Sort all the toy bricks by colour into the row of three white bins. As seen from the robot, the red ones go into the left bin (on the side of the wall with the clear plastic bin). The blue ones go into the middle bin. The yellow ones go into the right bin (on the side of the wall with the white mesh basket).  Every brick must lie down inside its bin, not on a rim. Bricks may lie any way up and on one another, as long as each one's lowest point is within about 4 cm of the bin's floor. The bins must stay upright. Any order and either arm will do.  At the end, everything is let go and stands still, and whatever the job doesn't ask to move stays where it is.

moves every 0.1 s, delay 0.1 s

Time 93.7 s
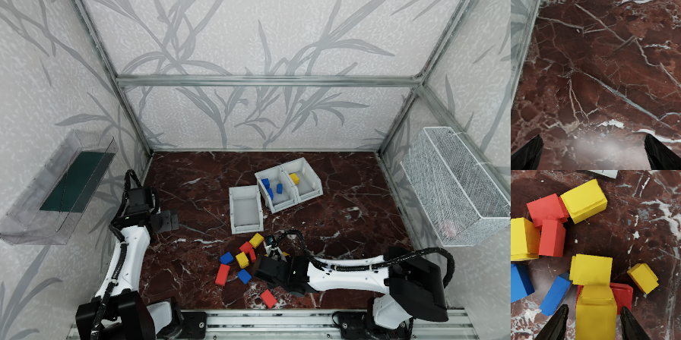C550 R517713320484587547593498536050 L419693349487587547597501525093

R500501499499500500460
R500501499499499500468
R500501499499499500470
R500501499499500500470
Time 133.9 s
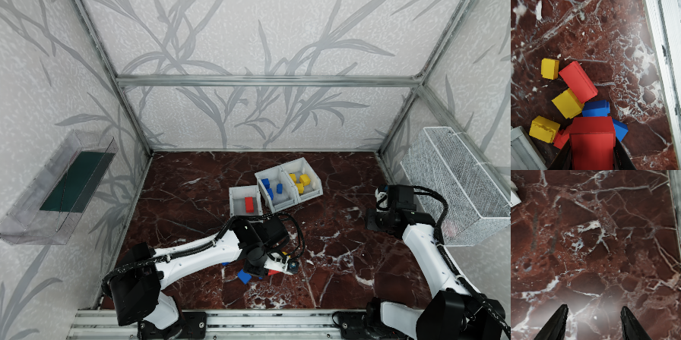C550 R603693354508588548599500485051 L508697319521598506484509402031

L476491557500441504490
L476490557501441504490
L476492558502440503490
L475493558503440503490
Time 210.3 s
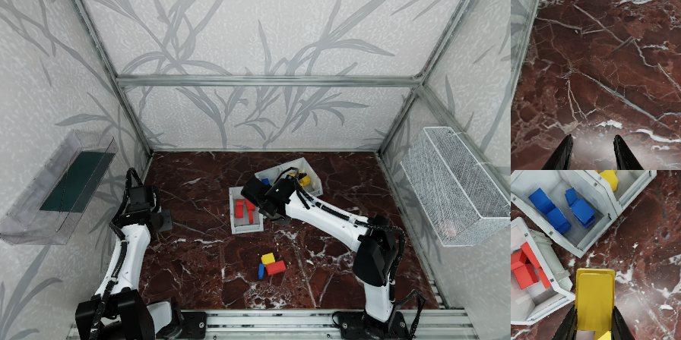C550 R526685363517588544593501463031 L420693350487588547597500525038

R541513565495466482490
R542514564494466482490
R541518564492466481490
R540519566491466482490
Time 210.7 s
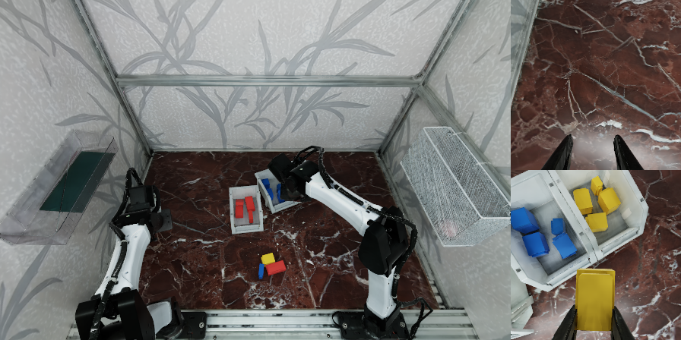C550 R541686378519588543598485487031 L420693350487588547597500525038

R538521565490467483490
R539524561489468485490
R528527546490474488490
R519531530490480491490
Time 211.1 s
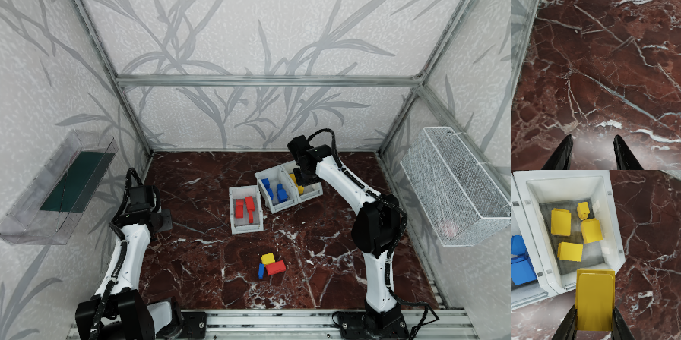C550 R556690398522589539593468520031 L420693350487588547597500525038

R507526516493487494490
R499520511496492498490
R498514510498496500490
R498511510
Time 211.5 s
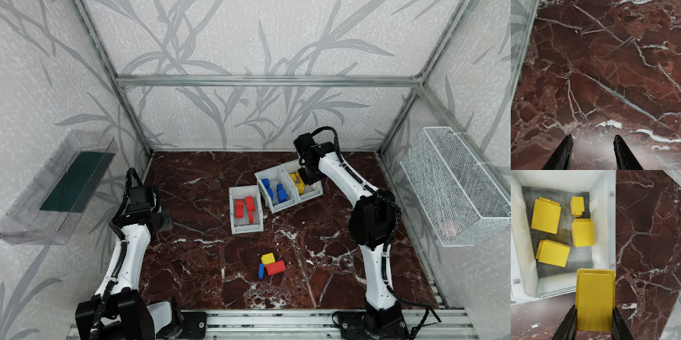C550 R559693400523591535588465531031 L420693350487588547597500525038

R499512510
R500515509
R499514508
R498508508
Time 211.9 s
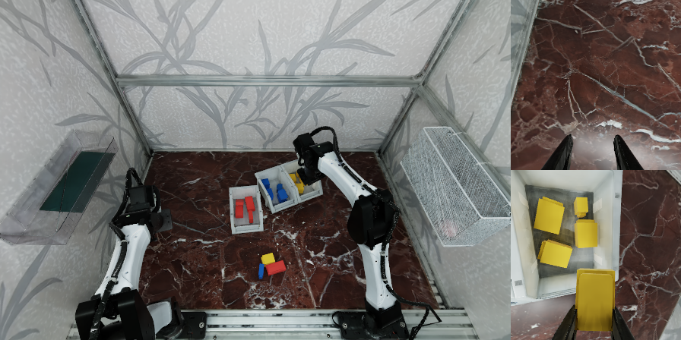C550 R558695400522591534588466534031 L420693350487588547597500525038

R499500507
R500496505503501501490
R500496504
R501497501
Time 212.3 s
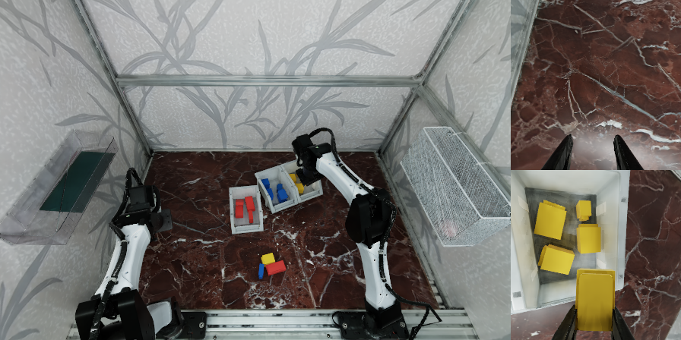C550 R557697402522591535588466534031 L420693350487588547597500525038

R502497500
R502498500
R502498500
R502498500
R501498499
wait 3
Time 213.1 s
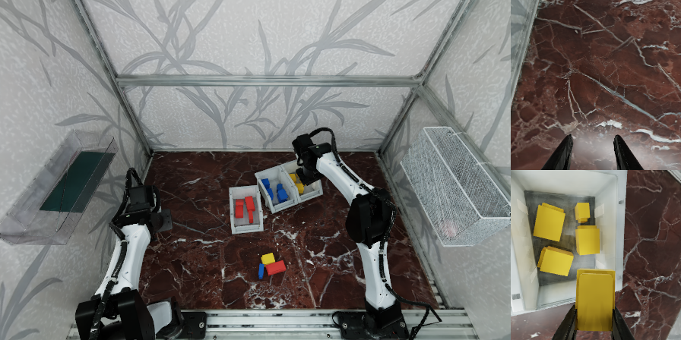C550 R557697402521591535588466533031 L420693350487588547597500525038

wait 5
R502509501498499499490
R503519502496499498490
R502532502494499497490
R502545502491499496490
R501548502491499496490
R501542502492499497490
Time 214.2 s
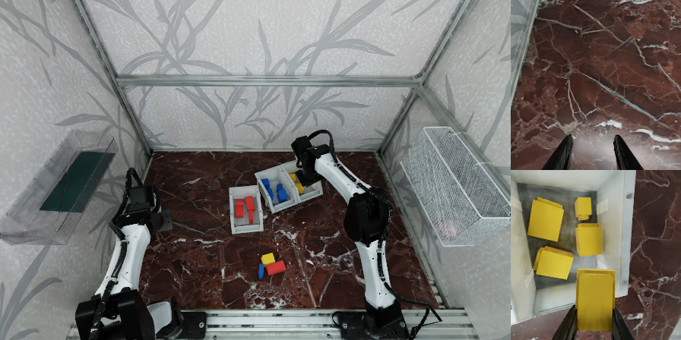C550 R558705402524592530588466534031 L420693350487588547597500525038

R501526502496499498514
R501514503498499499509
R501511503499499499507
R501511501
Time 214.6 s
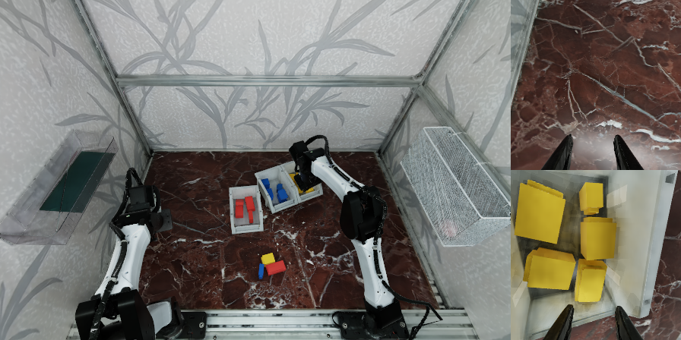C550 R558708402525593528587466535040 L420693350487588547597500525038

R501511501
R502511500
R502511500497499499500
R501510499
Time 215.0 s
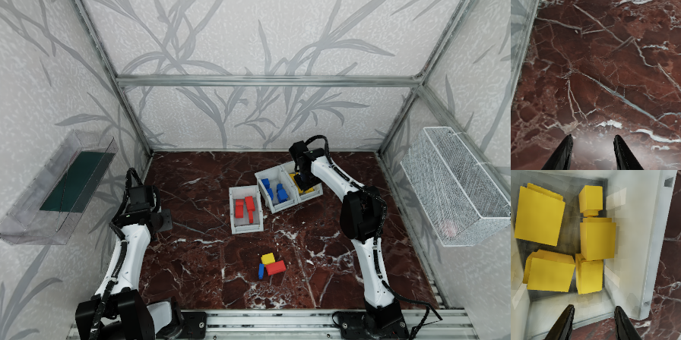C550 R558709403525593529587466535039 L420693350488588547597500525038

R501507500
hold
R499498500
R499497500
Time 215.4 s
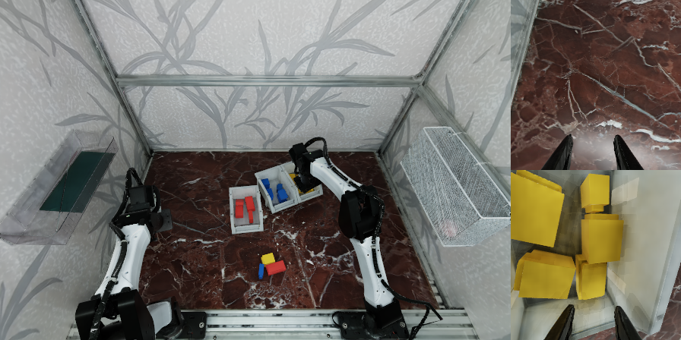C550 R558712403526593527587466536039 L420693350488588547597500525038

R499498499
R499498499
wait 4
R499478500504500502500
R499457500508500503500
R493440490512502506500
R487425480516503510500
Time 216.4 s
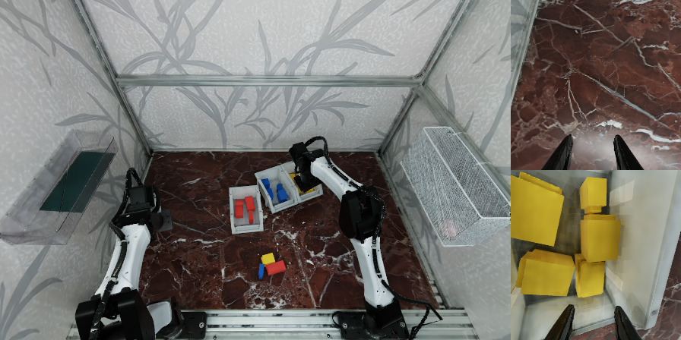C550 R558707403525592529587466535039 L420693350488588547597500525038

R475433459517506514500
R461449445517507517500
R449474435513509519500
R445488435511510521500
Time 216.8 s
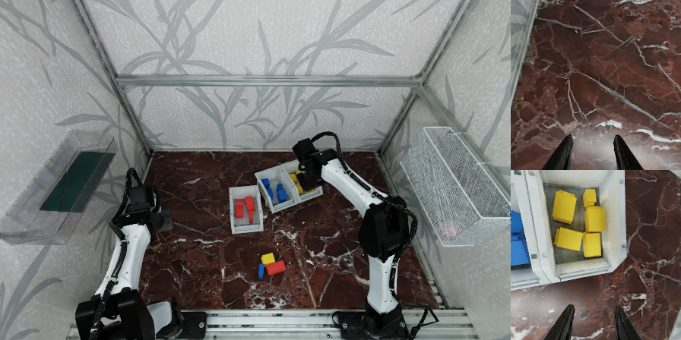C550 R551688385516590541592471527039 L420693350488588547597500525038

R447498436509513523493
R449502436507514524493
R449504435504515524500
R449506435502516523500
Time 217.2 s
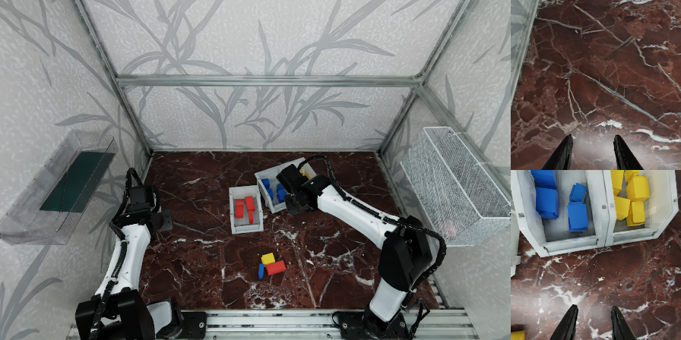C550 R538690365506590544597484520033 L420693350488588547597500525038

R450516433498516520500
R452526431495517516500
R454529430494518513500
R455529430494518512500
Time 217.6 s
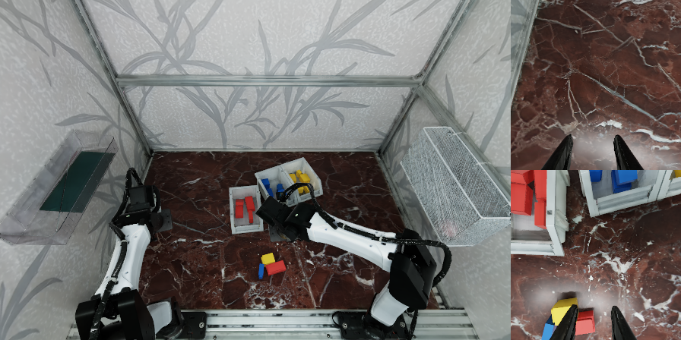C550 R519695339496591541600501510033 L420693350488588547597500525038

R460533434494518508500
R466538439494518504500
R479537459496516500500
R488531477498513498500
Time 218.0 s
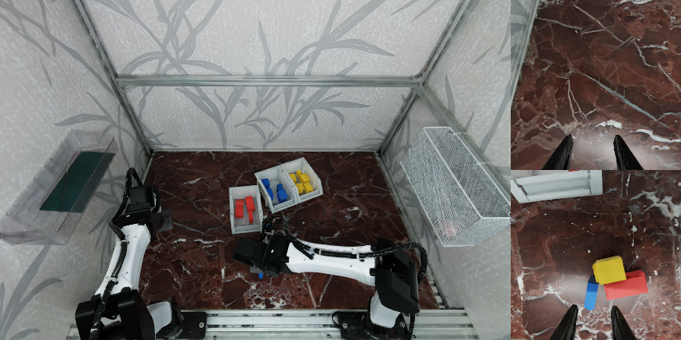C550 R508704320495593535600505500033 L420693350488588547597500525038

R496516493500509499500
R499506499501506500500
R500501501501504501500
R501501502501503500500
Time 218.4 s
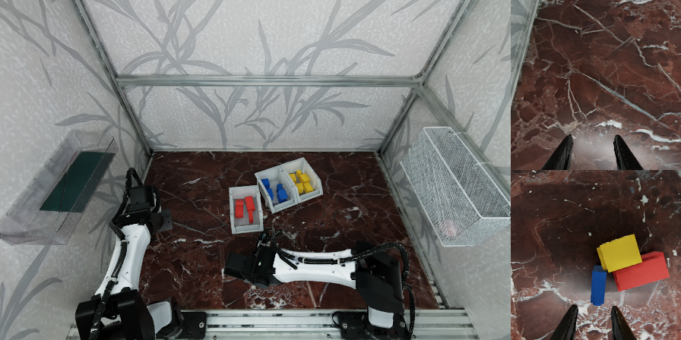C550 R506710315499594534600504492033 L420693350488588547597500525038

R501501502
hold
hold
R502502501
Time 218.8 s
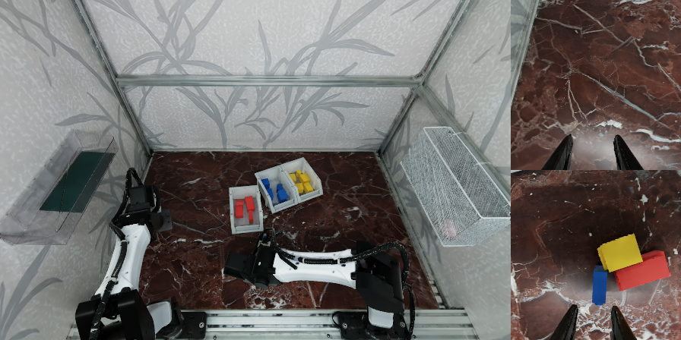C550 R505710316499594534599505490033 L420693350488588547597500525038

R502502501
R502502501
hold
hold
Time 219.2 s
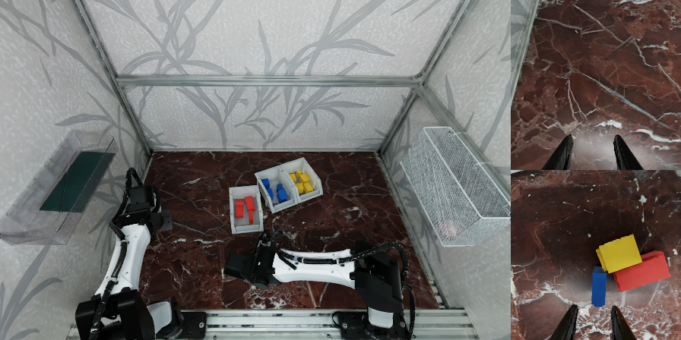C550 R505710316499594534599504490033 L420693350488588547597500525038

hold
hold
R500510500500500498500
R500520500499500495500
R501526499499500494500
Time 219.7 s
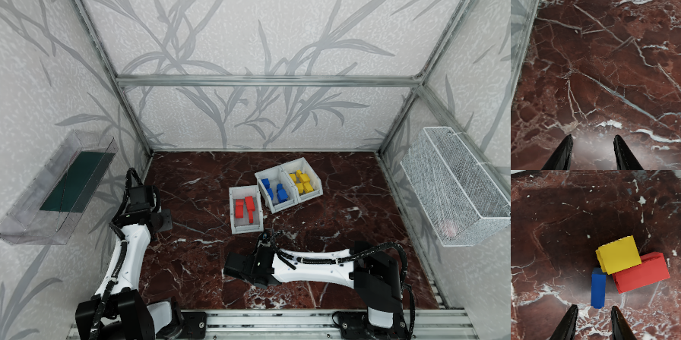C550 R506711316501594535599503490033 L420693350488588547597500525038

R499525499499500496500
R497513500
R496504500
R497501500
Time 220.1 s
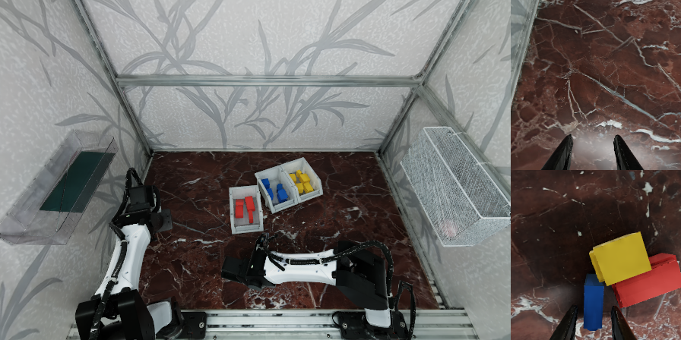C550 R506718316507594533599497490033 L420693350488588547597500525038

hold
hold
R499501500500499500467
R500501499500499500467
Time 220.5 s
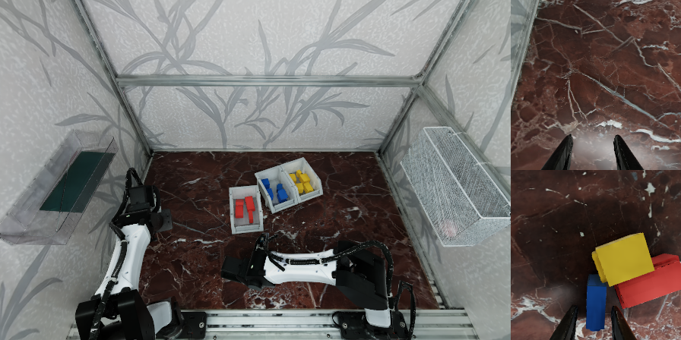C550 R506718316506594534599497490024 L420693350488588547597500525038

R500501499500499500486
R500501499500500500486
R501501499500500499486
R500484499501500503490
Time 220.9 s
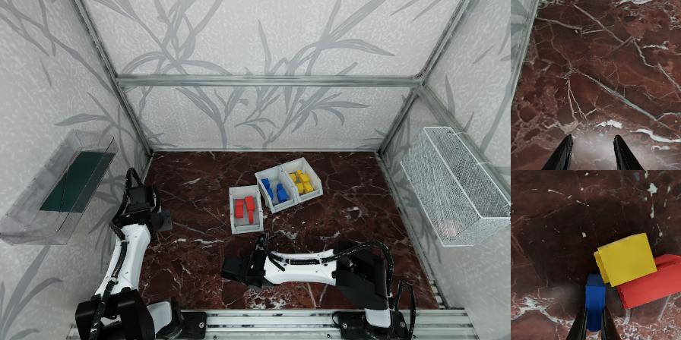C550 R506718316505594534599498490015 L420693350488588547597500525038

R499466500502500508490
R499448504503499513490
R501432508505498517490
R507434528507495515490
R513444546508492511490
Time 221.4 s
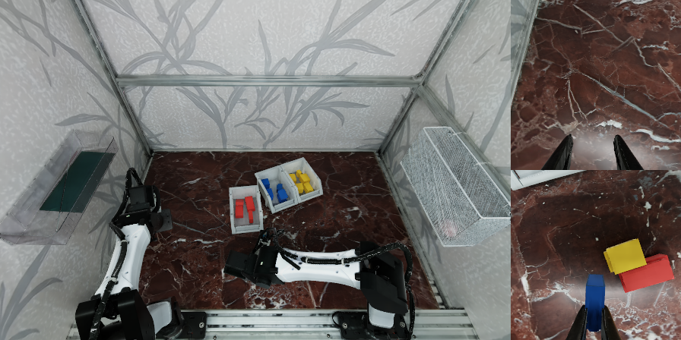C550 R504705317493593537599511491015 L420693350488588547597500525038

R517466567508490504490
R515480575509486500490
R509484576509482498490
R503482577509479499490
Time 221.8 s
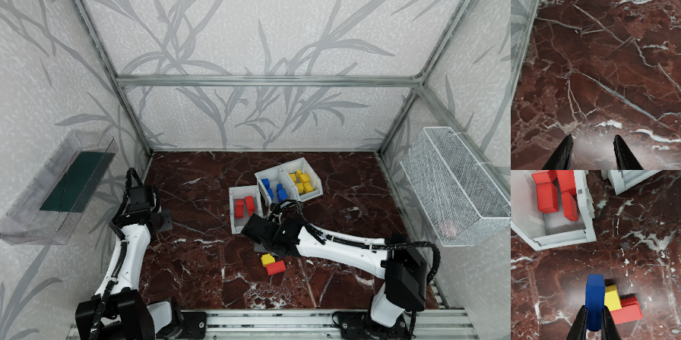C550 R513695341490589544599513497015 L420693350488588547597500525038

R498481580508478499490
R495480583508478500490
R495482583508477499490
R495484582507477499490
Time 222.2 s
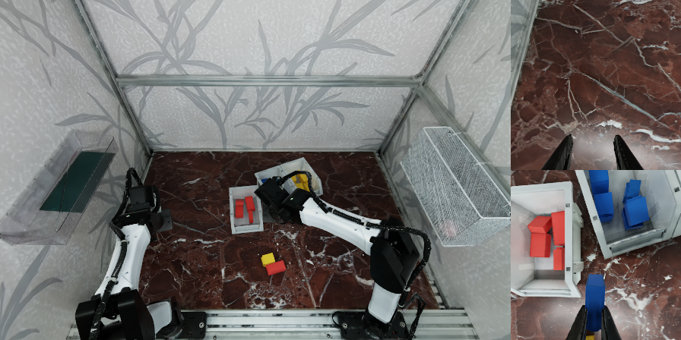C550 R517693364489588547599508509015 L420693350488588547597500525038

R496487581506477498490
R497488581505477498490
R500493575503478497490
R502498568501479497490
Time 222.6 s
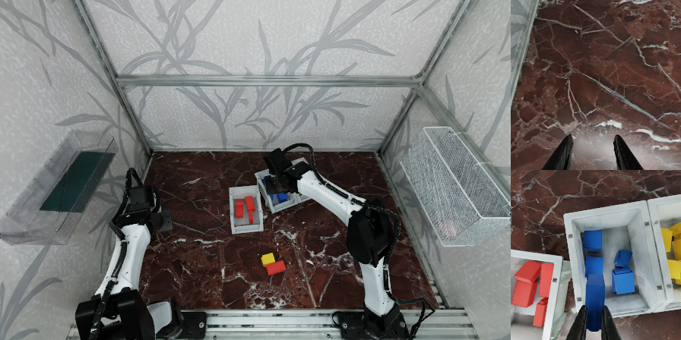C550 R518692393485586549597503524015 L420693350488588547597500525038

R501504546499483497490
R499509527497486498490
R497505507496489499490
R494498500498492502490
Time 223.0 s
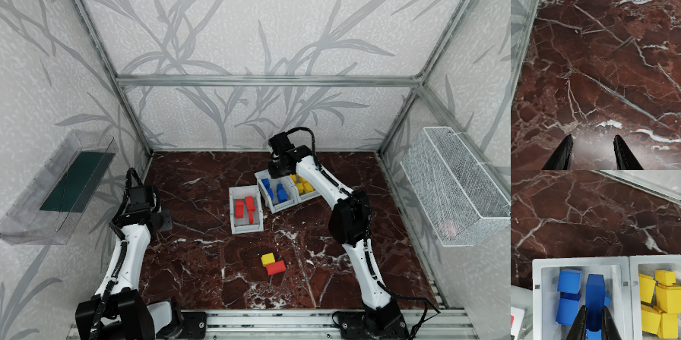C550 R522697411485587546593497536015 L420693350488588547597500525038

R493492498499494503490
R494489500501496504490
R494488501501496505490
R493488502502497505490
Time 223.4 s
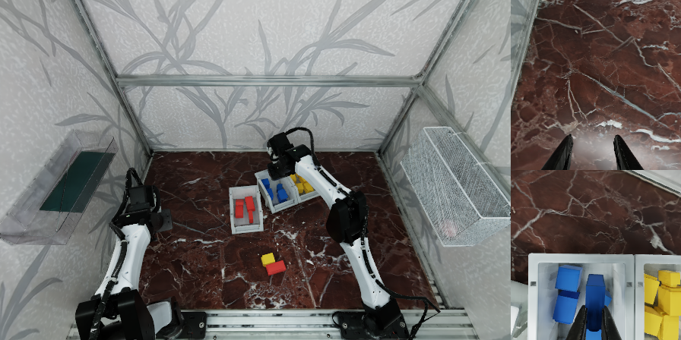C550 R521698409485589544592497539015 L420693350488588547597500525038

R494488502502497505490
R494488502503498504490
R496488503503499503490
R497488503503500502490
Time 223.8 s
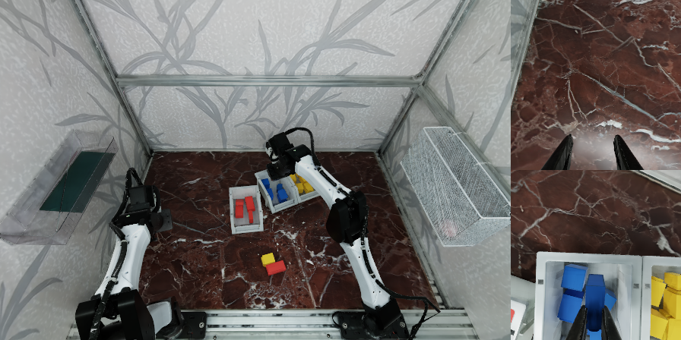C550 R520698409481589542591500541015 L420693350488588547597500525038

R499489503503500501490
R500490503
R500492502
R500493501
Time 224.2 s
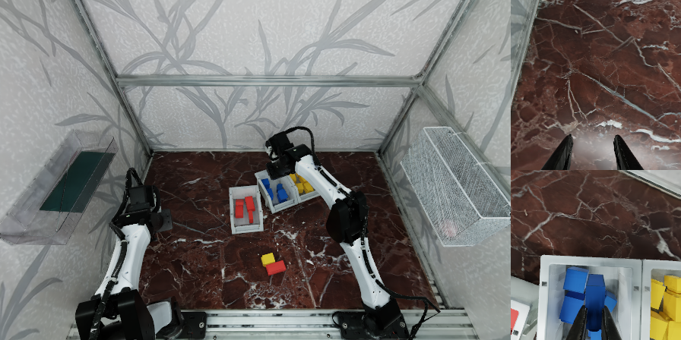C550 R519697410480588543591500541015 L420693350488588547597500525038

R501494501
R501494501
R501495501
R500497500
hold
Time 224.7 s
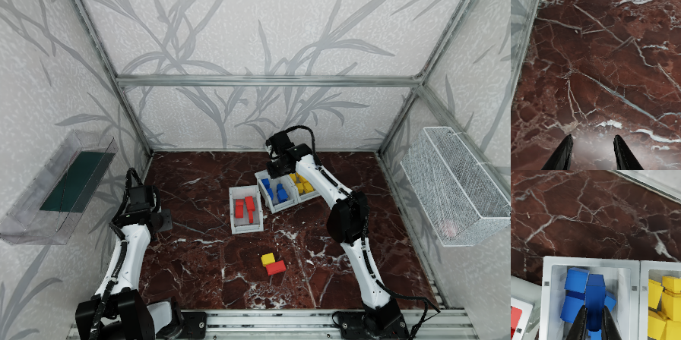C550 R519695410480587544591500542015 L420693350488588547597500525038

hold
R500502500
R500502500
R500502500
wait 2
R501514500497500499490
R502525500495500498490
R502541499493500497490
R501558498491500495490
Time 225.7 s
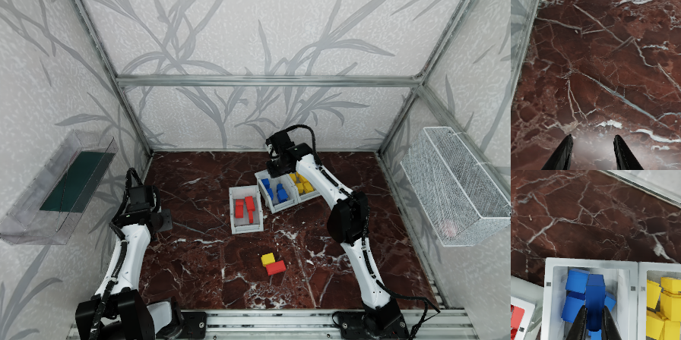C550 R519694410479587545591500542015 L420693350488588547597500525038

R502564498490500495490
R503567496489500494490
R503556495490500495514
R503543495492500496509
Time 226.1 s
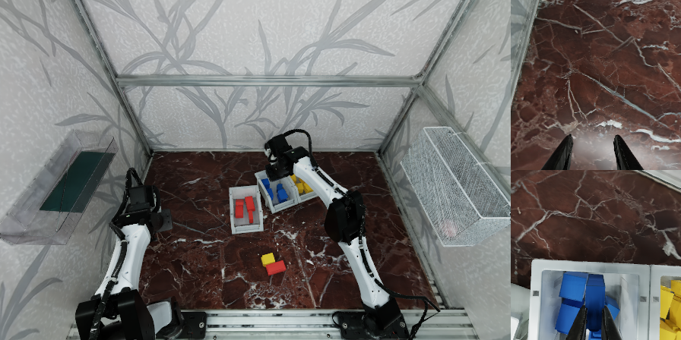C550 R519704410481589542591500542016 L420693350488588547597500525038

R503534495493500497507
R503532496494500497500
R503532496494500497500
R503532496494500497500
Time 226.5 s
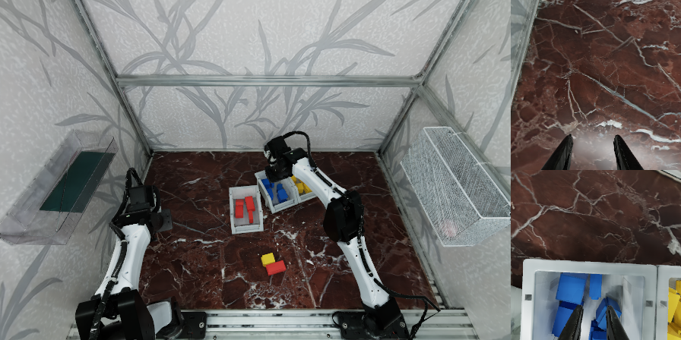C550 R519705411482589541591500542024 L420693350488588547597500525038

R504529495494500497500
R504521495495500497500
R503510497497500498500
R502502498
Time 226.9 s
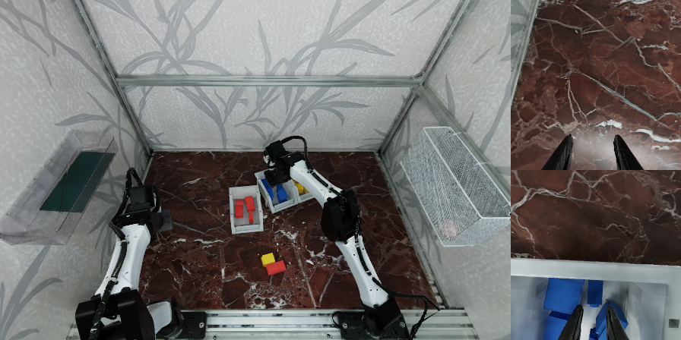C550 R519712410484591537591499542024 L420693350488588547597500525038

R502499499
R502498499
R502498499
R501498499
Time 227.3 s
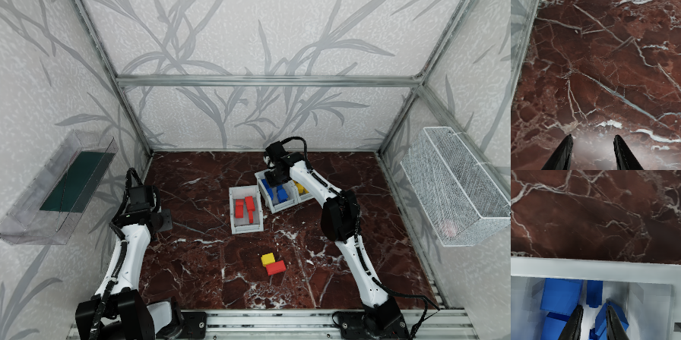C550 R520713409484592536591499542024 L420693350488588547597500525038

R500497500
R499497500
R499497501
R498497501
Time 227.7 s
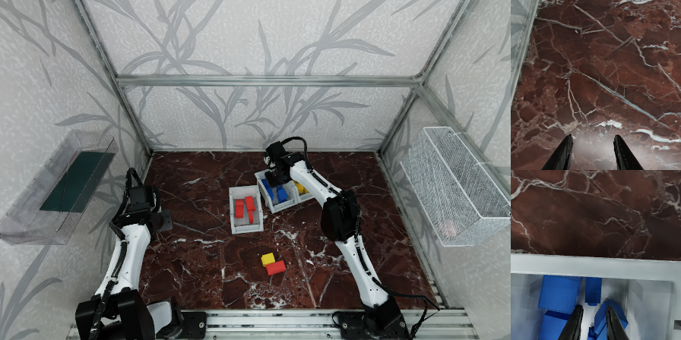C550 R520713409485592536591499542024 L420693350488588547597500525038

R498497501
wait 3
R499478501504500502500
R498457501507500504500
R498439492510501506500
R497421482513501508500
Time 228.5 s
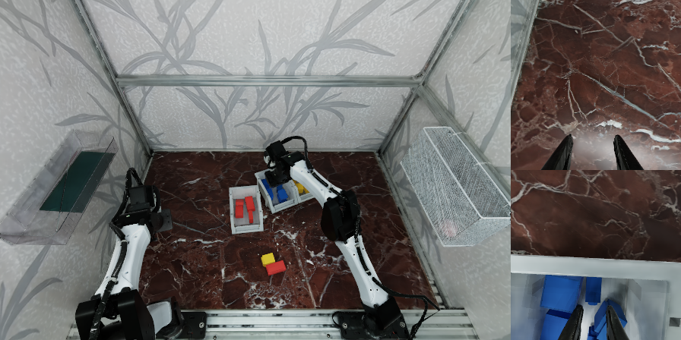C550 R520711409484592537591499542024 L420693350488588547597500525038

R495422461515502510500
R489430448517504512500
R483455433515504511500
R480472431514505512500
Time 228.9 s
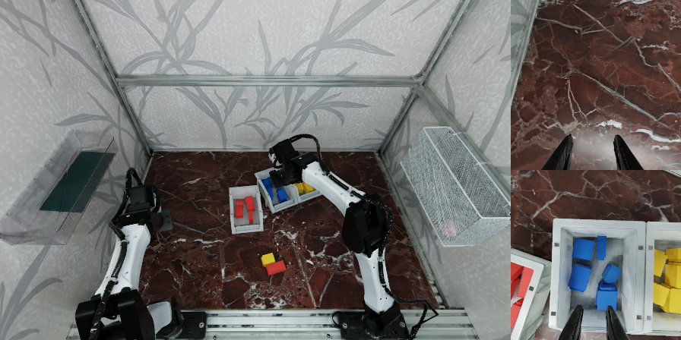C550 R521692390479587545591501541024 L420693350488588547597500525038

R482488432511507512538
R486495433509509511538
R487498435508509511521
R488501434507510511500
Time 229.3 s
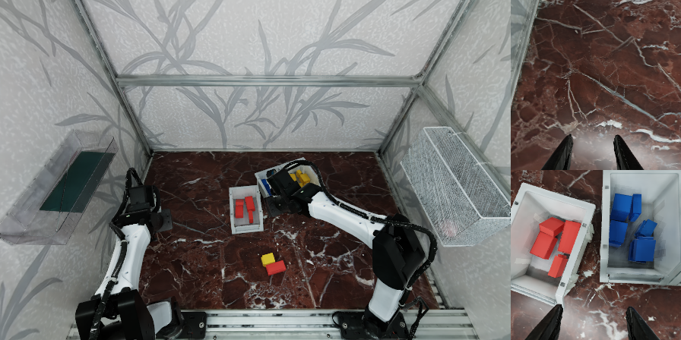C550 R517693367476585548591503541061 L420693350488588547597500525038

R489507433504510509500
R490512433502511508500
R492524438500511504500
R496535442499511500500
